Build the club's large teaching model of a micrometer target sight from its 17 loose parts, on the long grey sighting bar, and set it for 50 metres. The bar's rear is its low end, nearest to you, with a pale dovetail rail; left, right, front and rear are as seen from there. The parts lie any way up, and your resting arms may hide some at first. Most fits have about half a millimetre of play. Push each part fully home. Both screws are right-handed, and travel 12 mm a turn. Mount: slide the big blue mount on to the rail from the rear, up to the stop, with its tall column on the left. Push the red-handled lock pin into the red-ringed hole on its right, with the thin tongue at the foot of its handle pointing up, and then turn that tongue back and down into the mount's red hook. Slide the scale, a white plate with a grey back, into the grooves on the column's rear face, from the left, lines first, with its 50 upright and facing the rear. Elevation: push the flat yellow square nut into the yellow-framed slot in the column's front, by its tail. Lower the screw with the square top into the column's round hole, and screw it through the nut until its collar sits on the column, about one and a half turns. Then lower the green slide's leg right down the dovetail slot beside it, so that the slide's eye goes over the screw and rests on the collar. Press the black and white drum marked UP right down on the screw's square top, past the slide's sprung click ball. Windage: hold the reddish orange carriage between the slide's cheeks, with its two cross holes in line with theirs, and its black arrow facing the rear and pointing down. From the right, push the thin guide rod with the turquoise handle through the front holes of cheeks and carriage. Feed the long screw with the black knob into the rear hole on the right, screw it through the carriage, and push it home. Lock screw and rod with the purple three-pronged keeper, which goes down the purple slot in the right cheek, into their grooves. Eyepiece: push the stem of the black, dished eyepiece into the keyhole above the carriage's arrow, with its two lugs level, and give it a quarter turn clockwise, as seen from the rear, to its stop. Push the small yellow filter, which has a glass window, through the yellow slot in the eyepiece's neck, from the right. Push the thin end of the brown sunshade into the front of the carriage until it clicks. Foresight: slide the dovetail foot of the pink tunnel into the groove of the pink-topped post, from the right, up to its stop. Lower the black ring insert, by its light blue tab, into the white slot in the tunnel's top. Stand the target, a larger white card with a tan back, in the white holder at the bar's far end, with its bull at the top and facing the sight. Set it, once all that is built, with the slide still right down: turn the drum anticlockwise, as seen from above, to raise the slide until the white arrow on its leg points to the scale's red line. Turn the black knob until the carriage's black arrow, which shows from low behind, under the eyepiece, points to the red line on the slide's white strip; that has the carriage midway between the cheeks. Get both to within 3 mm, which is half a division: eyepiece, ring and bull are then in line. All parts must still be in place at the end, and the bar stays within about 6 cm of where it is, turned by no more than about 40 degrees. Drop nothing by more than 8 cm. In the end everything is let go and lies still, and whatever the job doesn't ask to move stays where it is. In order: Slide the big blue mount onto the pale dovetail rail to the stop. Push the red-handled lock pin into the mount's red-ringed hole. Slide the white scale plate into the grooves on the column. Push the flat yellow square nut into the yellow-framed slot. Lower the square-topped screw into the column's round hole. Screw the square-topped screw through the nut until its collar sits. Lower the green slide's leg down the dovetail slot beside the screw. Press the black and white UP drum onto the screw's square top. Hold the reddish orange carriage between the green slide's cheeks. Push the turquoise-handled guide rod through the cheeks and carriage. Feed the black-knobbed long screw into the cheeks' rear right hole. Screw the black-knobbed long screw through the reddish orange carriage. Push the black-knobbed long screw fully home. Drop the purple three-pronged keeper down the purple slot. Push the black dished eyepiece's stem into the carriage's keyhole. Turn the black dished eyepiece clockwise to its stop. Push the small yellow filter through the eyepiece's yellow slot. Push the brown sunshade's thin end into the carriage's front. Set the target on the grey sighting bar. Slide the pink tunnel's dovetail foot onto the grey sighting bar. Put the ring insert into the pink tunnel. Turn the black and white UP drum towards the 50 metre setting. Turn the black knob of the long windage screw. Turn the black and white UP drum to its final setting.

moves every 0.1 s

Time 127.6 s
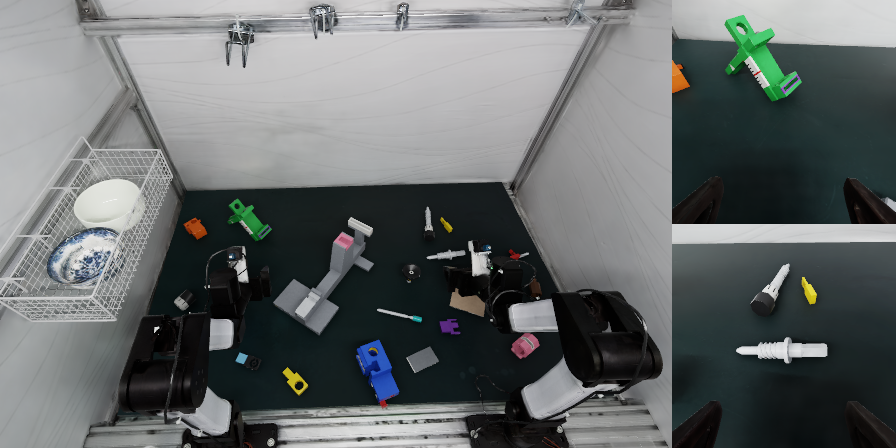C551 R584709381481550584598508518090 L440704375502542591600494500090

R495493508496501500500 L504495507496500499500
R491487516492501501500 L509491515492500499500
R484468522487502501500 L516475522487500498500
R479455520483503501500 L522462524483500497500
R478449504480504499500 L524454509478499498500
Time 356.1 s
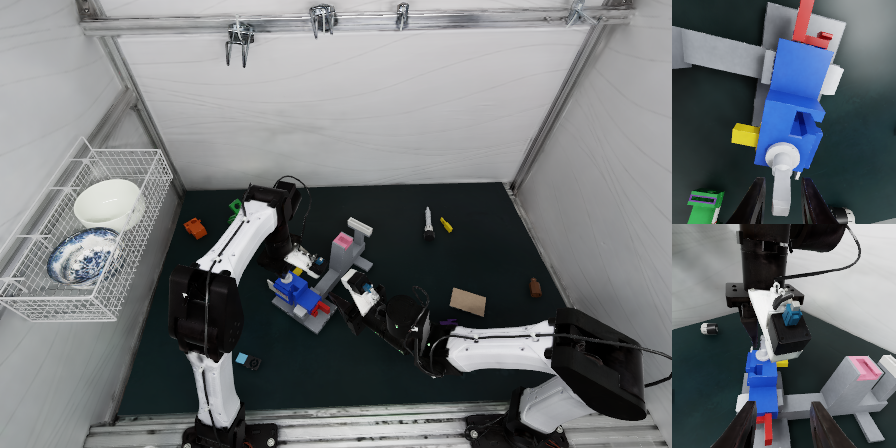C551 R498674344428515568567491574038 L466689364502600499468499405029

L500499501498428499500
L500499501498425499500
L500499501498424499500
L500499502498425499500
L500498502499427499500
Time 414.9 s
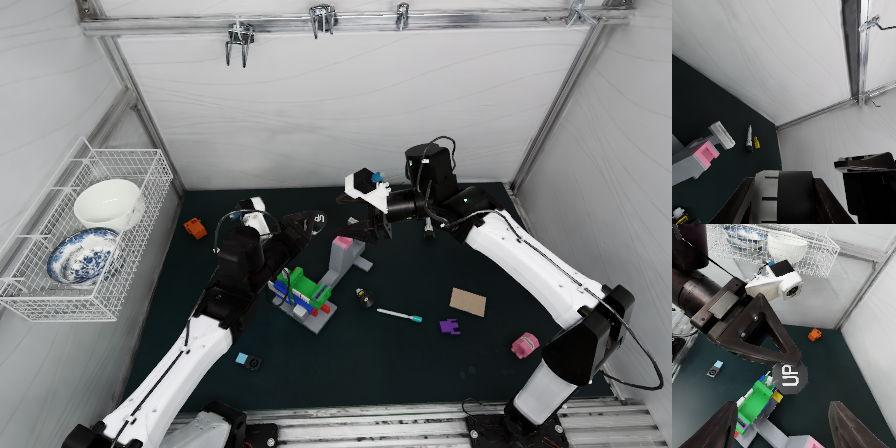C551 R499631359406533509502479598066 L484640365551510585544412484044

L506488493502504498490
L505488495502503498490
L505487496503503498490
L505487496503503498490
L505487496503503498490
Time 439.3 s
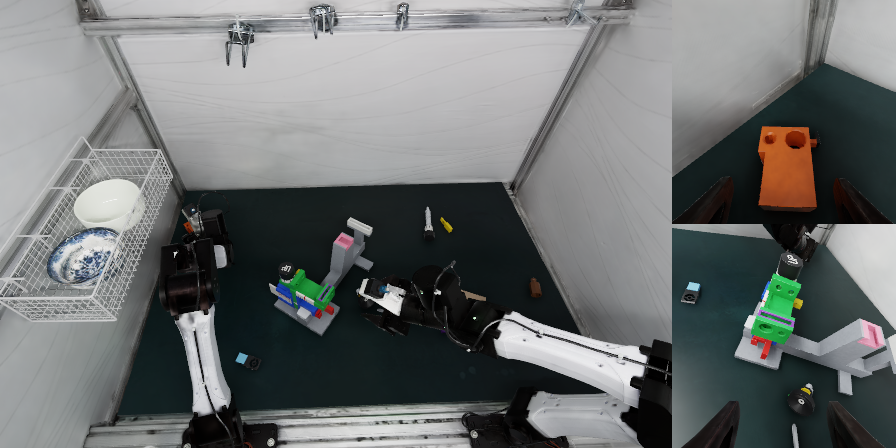C551 R516679339427552543533472590063 L389715418436540565572500570076

L503503502
L503502502
L502502502
L502501501
hold
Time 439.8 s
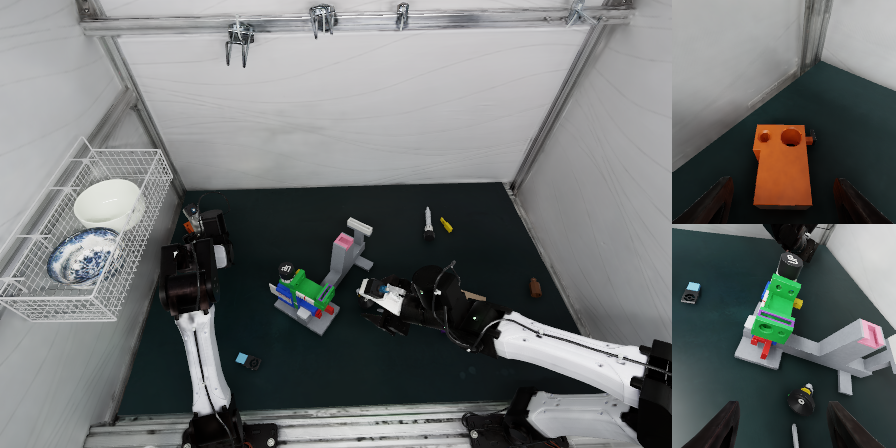C551 R516679339427552543533472590063 L390716419438541566573500568076

hold
hold
L500500500501500501460
L499500500501500501460
L499500500501500501467
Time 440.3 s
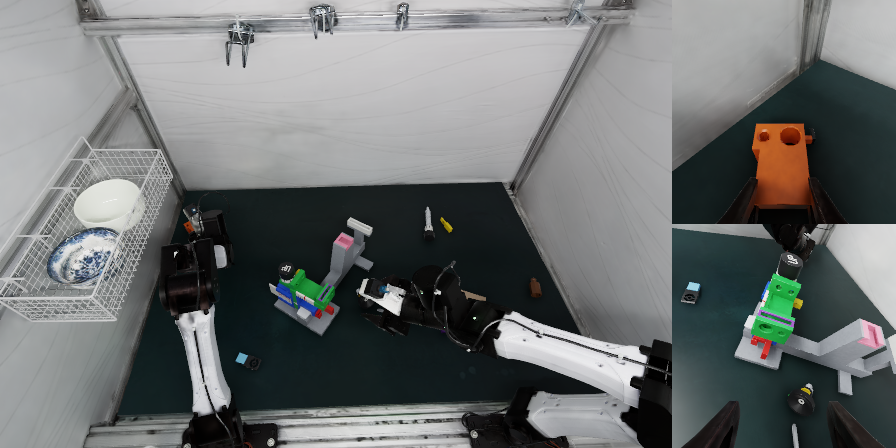C551 R516679339427552543533472590063 L390716419438541567573500568037

L500499500501500500487
L499499500501500500488
L500499500501500500488
L500499500501500500488
hold
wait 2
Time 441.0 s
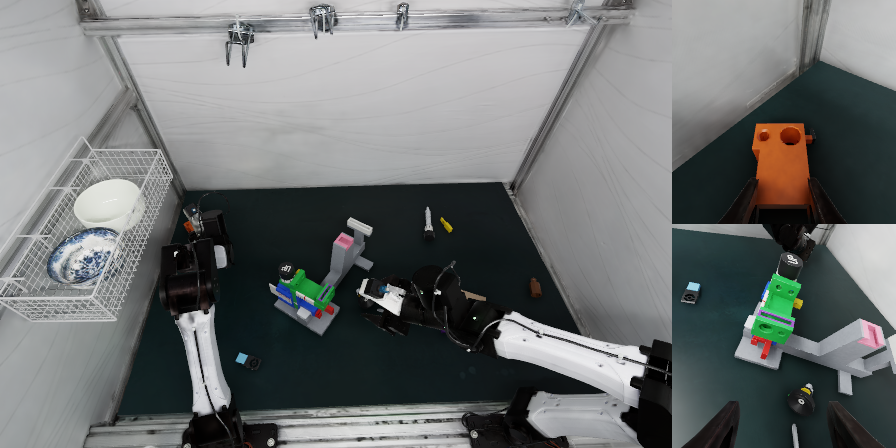C551 R516679339427552543533472590063 L390716419438541567573500568036

hold
hold
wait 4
L502488499
L505476498
L512467493497502501490
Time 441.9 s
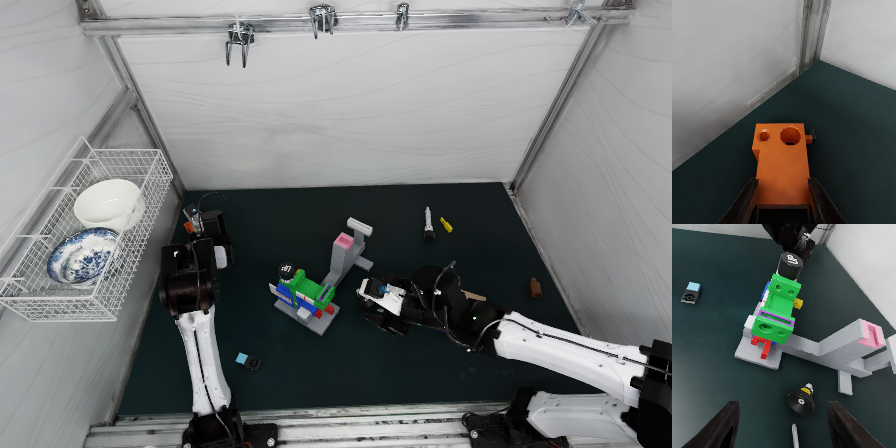C551 R516679339427552543533472590063 L390716418438541567573500568036

L518457490493503503490
L521458489488506505490
L524464490484508507490
L525477487479510507490
L523486485476510508490
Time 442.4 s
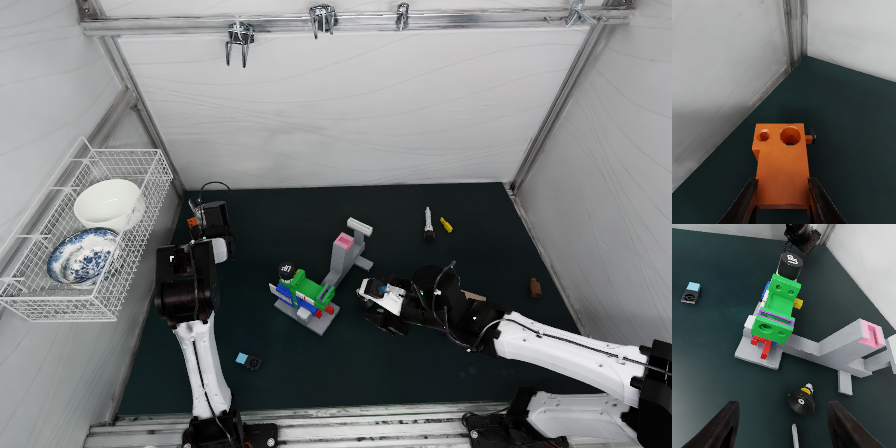C551 R516679339427552543533472590063 L396708414441550564578514561036

L520486483476511508490
L518480484477512508490
L518472484478513508490
L518468485479513508490
L519468482479514507490
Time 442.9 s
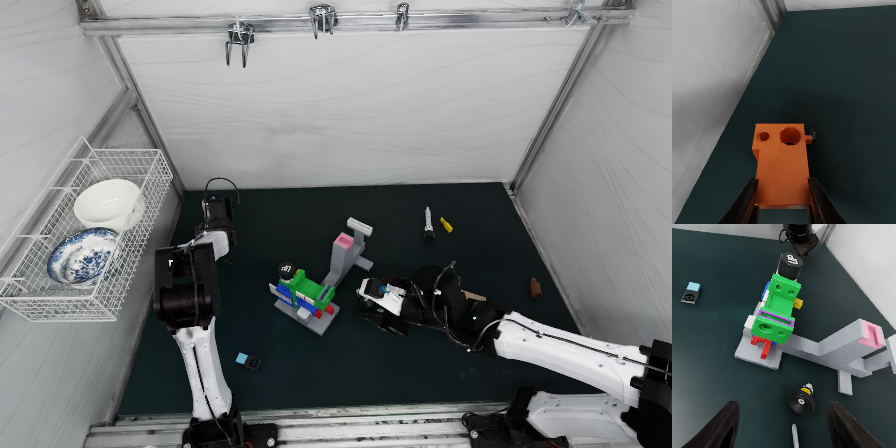C551 R516679339427552543533472590063 L402708408446564554584536541036

L519471479478515507490
L518473475477515506490
L517473473477516506490
L517472471477516505490
L516471469477516505490
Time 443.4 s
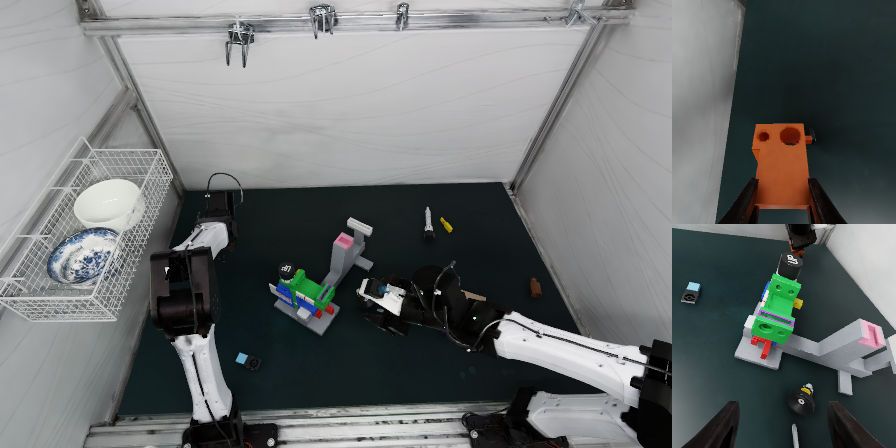C551 R516679339427552543533472590063 L407704400450575543586549514036

L516470468477517504490
L515471465477517504490
L515471462477517503490
L515471460477517503490
L514471459477518502490
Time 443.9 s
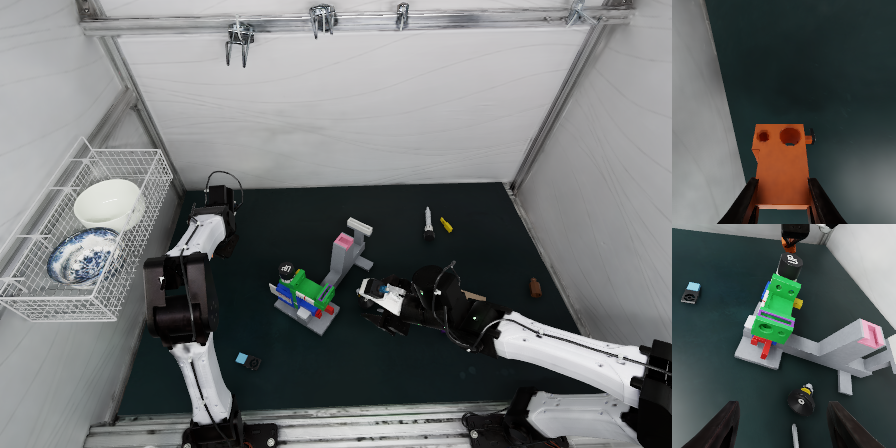C551 R516679339427552543533472590063 L410700389455584530585551483036

L514471457477518501490
L513472454476518500490
L512473453476518500490
L511474451476518499490
L511475449476518499490
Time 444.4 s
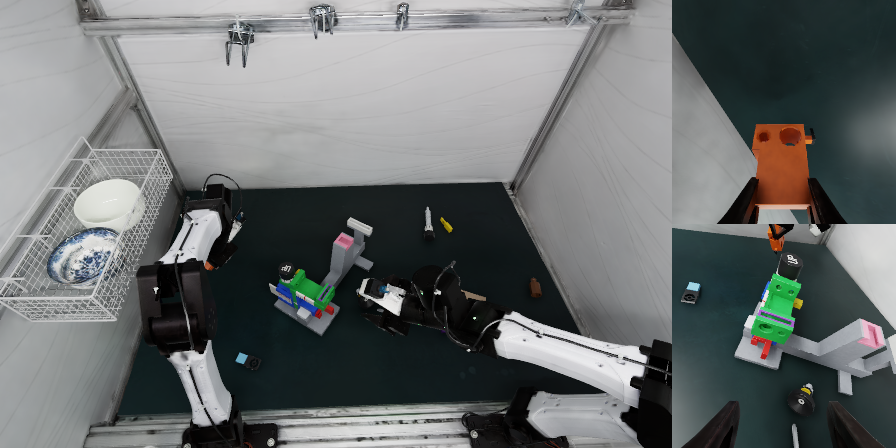C551 R516679339427552543533472590063 L413695378460590516579543456036

L510476448475517498490
L509477447475517497490
L508479447475516496490
L509481446475516496490
L509485447475516495490
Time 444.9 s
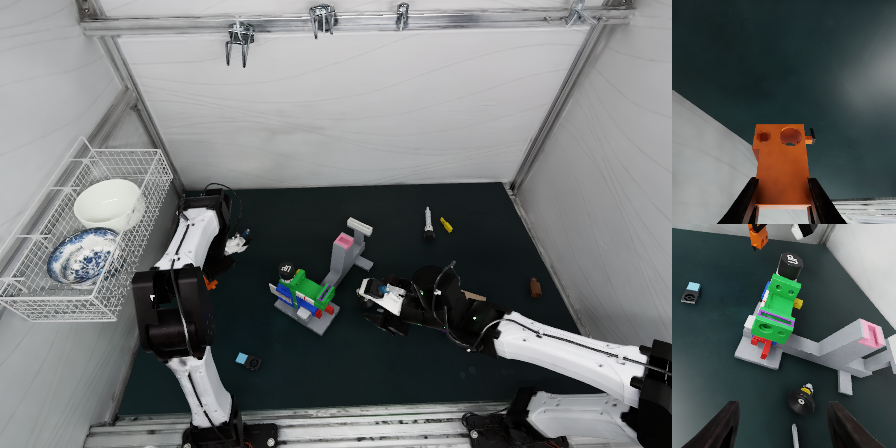C551 R516679339427552543533472590063 L416693363465594496568523431036

L509489446474516494490
L508498448474515494490
L507505450474513494490
L506510458478510494490
L504510466482507495490
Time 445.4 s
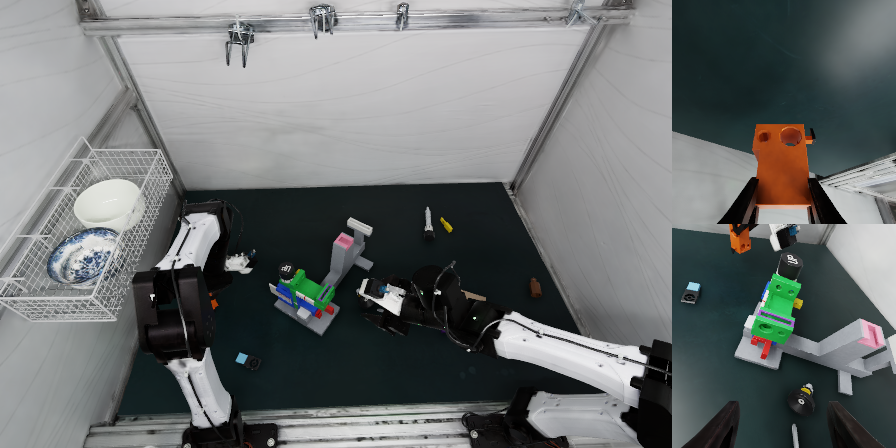C551 R516679339427552543533472590063 L418697352469593480557502418036

L504511471485505496490
L503509476487504497490
L503509480488503498490
L503507483490502498490
L503507483491501498490
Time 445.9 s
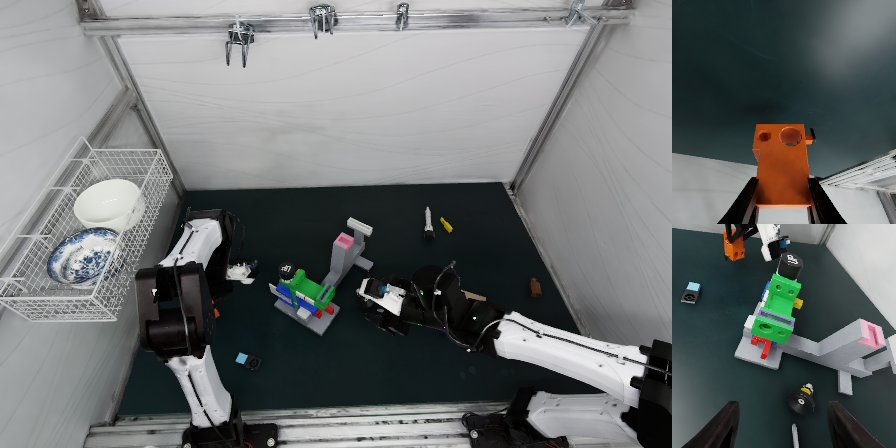C551 R516679339427552543533472590063 L418701349470592476554495416036

L503506483491500498490
L502505483491500498490
L502505484491500499490
L502503483491500499490
L503500483491500499490
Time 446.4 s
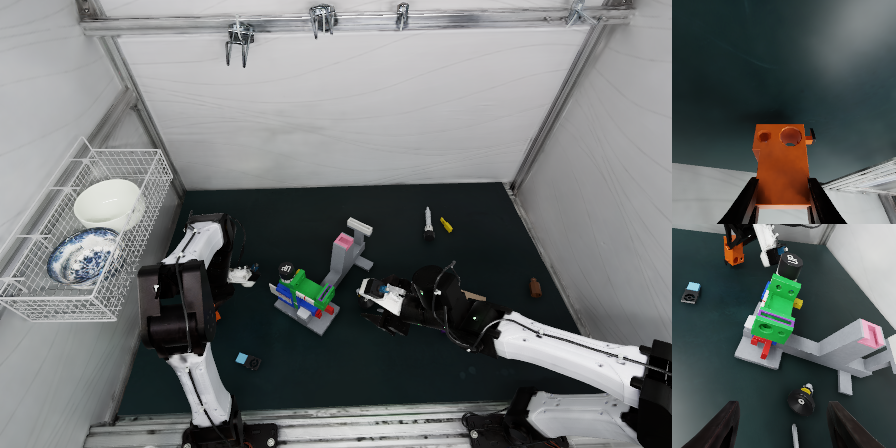C551 R516679339427552543533472590063 L418705349470592475554495416036

L503497483491500499490
L503496482491500498490
L503496482491500498490
L503496482492500499490
L503496483492500499490
L502496484492500499490
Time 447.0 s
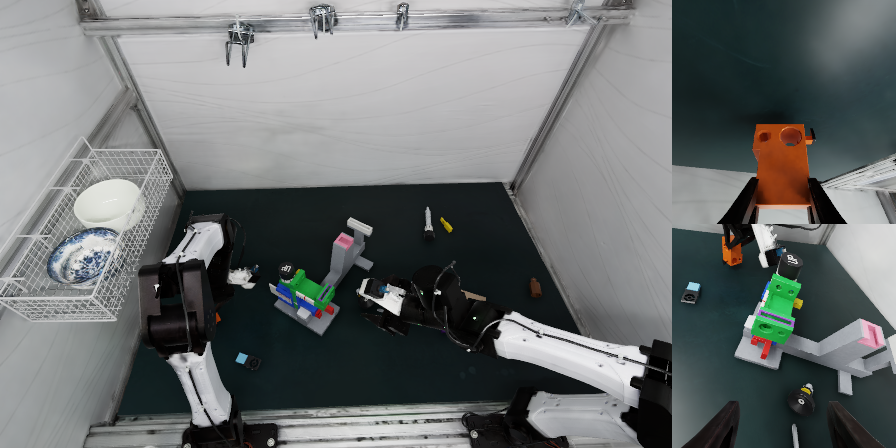C551 R516679339427552543533472590063 L418705348471592472554492416036

L502496487494500499490
L501497491496500499490
L501498495
L500499498
hold
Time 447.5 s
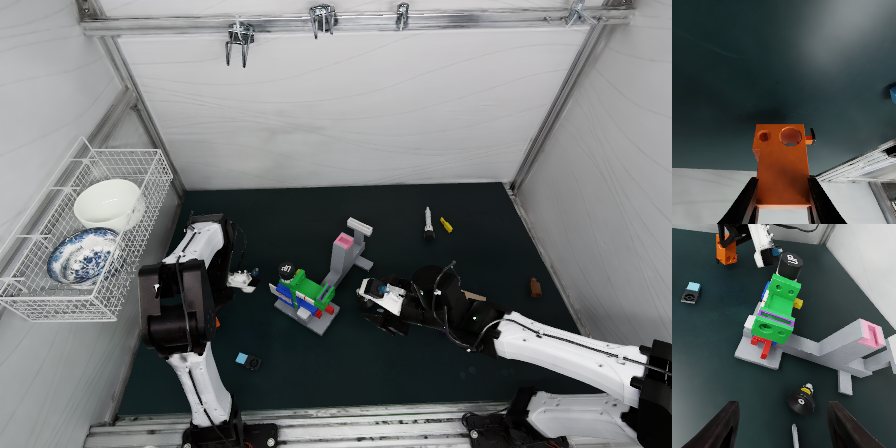C551 R516679339427552543533472590063 L419704345472590468554487417036

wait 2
L500503501
L500506501
L500508502
L500509504501501501490
L500510505
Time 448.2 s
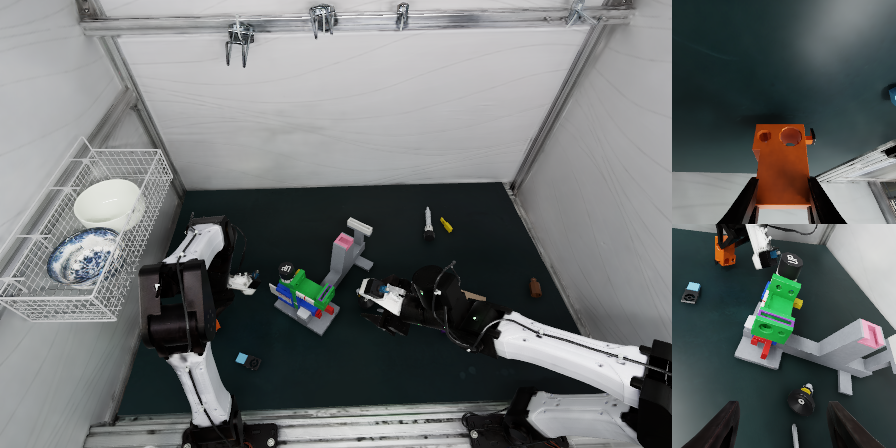C551 R516679339427552543533472590063 L419705344472590467554486417036

L500511505
L500509505
L500507505
L501505505
L501504505
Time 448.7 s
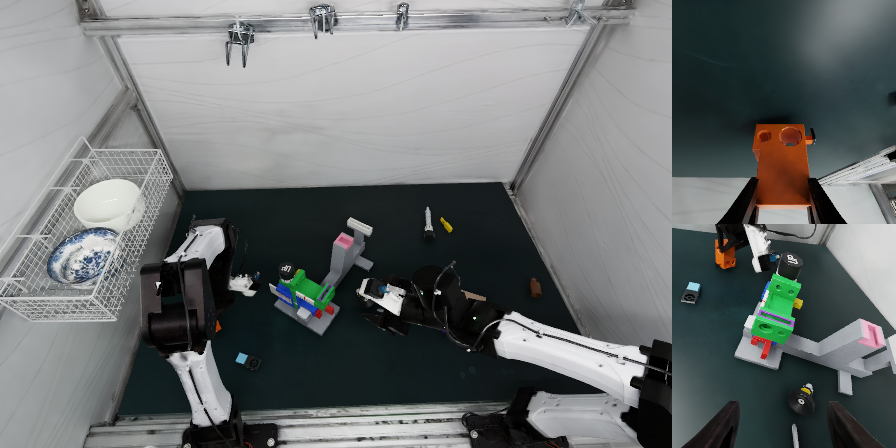C551 R516679339427552543533472590063 L419707344472590467554486417036

L501503505
L501503505
L500503504
L500502503
L500501502
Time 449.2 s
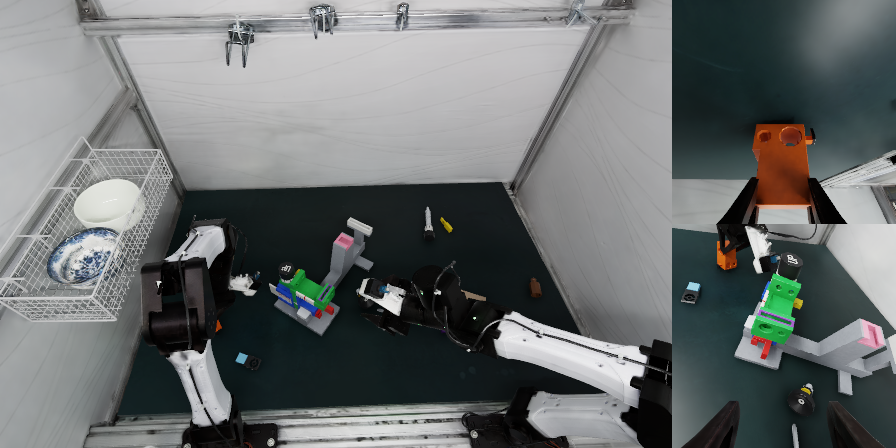C551 R516679339427552543533472590063 L419708345472590468554487417036

hold
hold
hold
L499499500500500500531
L499499500500500500531
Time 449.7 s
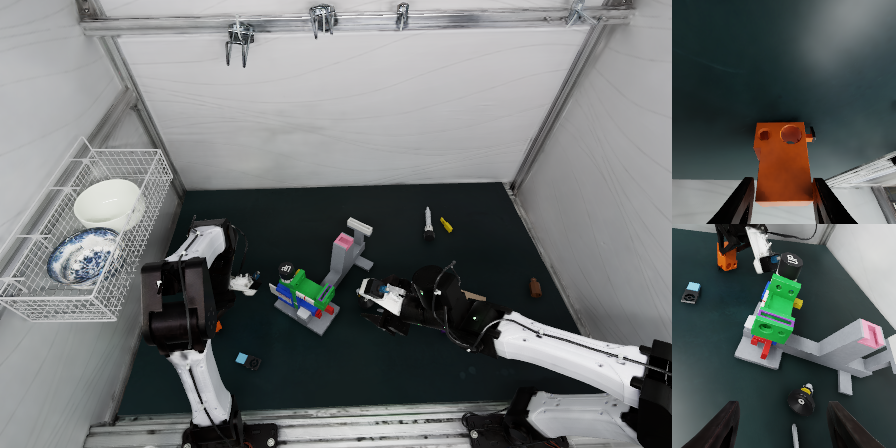C551 R516679339427552543533472590063 L419708345472590468554487417045

L499499500500500500520
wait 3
L504496502
L507493504
L509489506
L511486508
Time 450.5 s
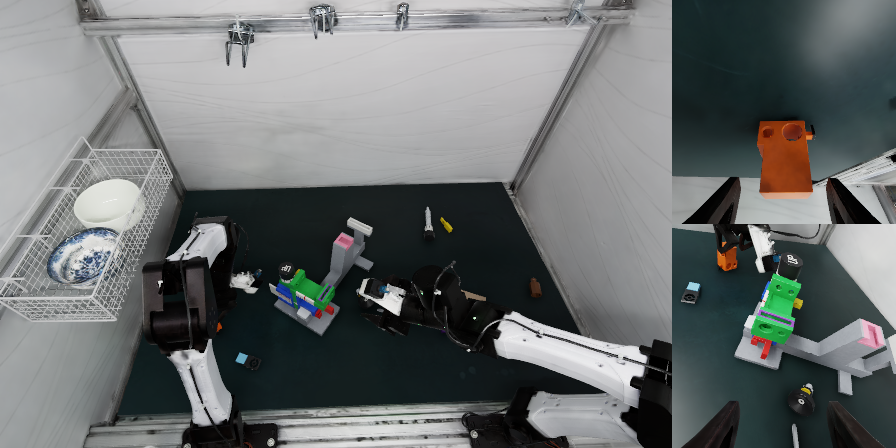C551 R516679339427552543533472590063 L420707346471591469553488416065

L513484508
L515483507
L516482506
L516482505
L516481504
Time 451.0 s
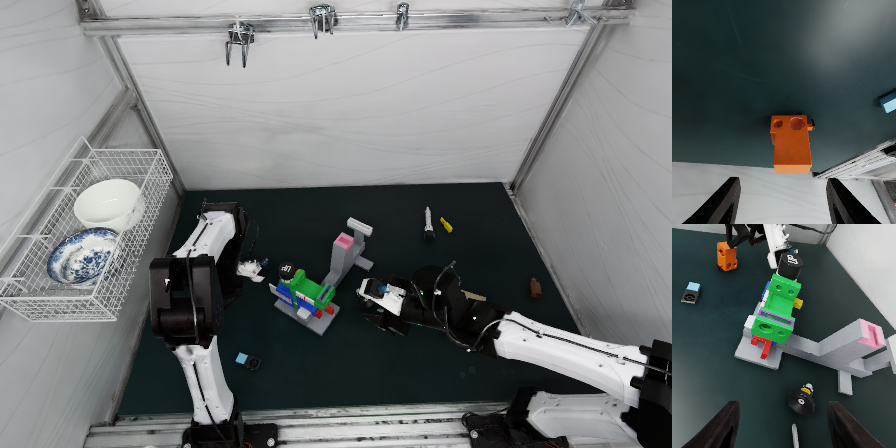C551 R516679339427552543533472590063 L425700352470591470552489415065

L517481504499497499500
L518480502502494499500
L519479499505491499500
L516482496508486499500
L513483494510483499500
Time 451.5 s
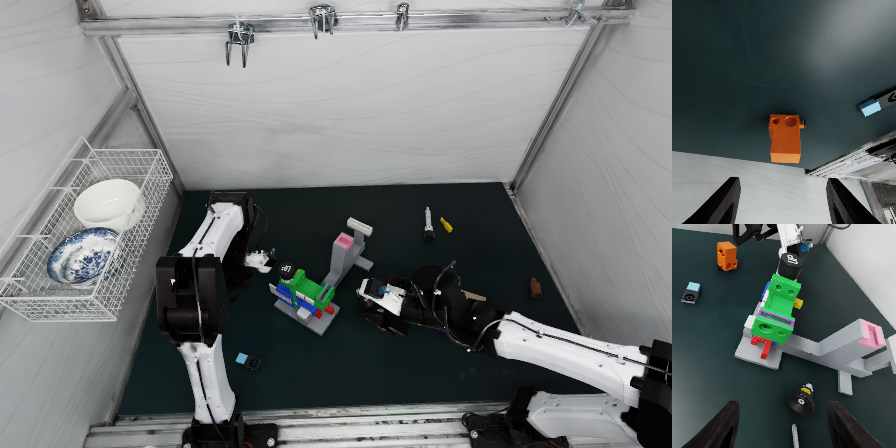C551 R516679339427552543533472590063 L430695353470591471556492417065

L509483494513480499500
L507483492515478499500
L505487491516476498500
L504491494517475498500
L503494497518475498500
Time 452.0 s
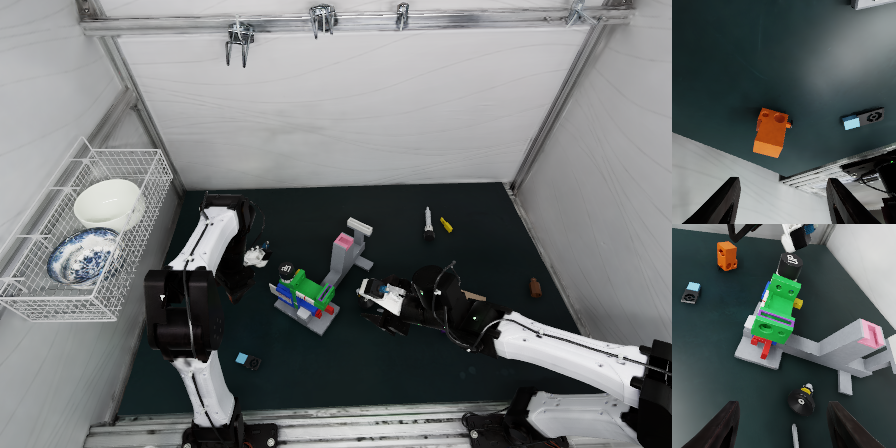C551 R516679339427552543533472590063 L432691350476595478575504433065

L501496499519474498500
L499496500519474498500
L499496502520474498500
L498496504521474498500
L498497504521474497500
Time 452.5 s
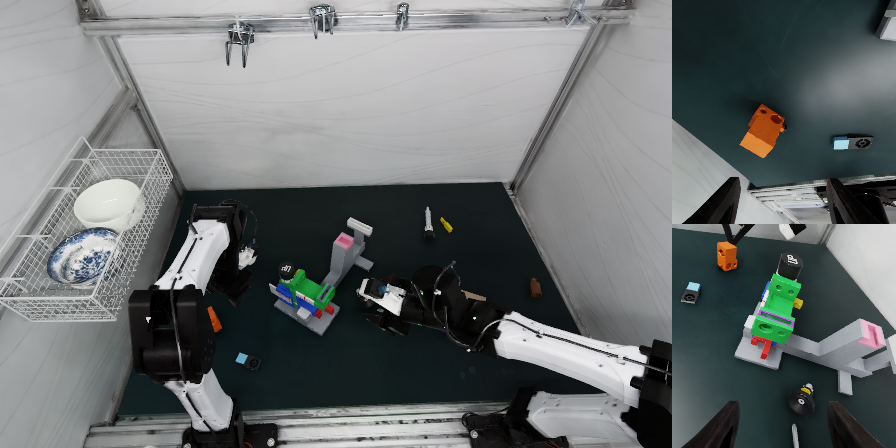C551 R516679339427552543533472590063 L431692347480597489590514458065

L497497504521474497500
L496497505521474496500
L496496506520475496500
L495496506520476496500
L495497506520476496500
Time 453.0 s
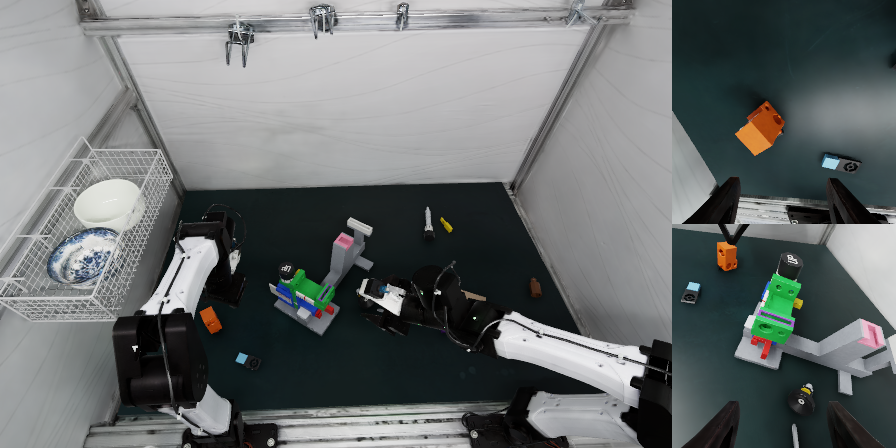C551 R516679339427552543533472590063 L429692344483599499597517485065

L494497506520477496500
L493497506520477496500
L493497507520477496500
L493497506520478497500
L493497507519479497500
